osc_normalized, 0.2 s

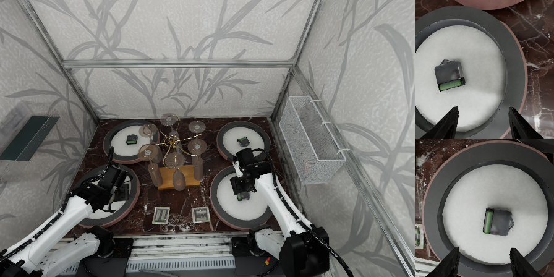R 211 -250 132, 23 6 -97, 25 -97 0, 59. L 202 287 111, 46 22 -86, 16 -97 -17, 59. Camera -139 -90 904, 63 -2 -78, -1 -100 1

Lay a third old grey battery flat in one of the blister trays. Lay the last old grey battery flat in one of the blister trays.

[0.000, 0.000, 0.000, 0.000, 0.000, 0.000, -0.25, 0.003, -0.003, 0.002, -0.003, 0.002, -0.006, -0.27]
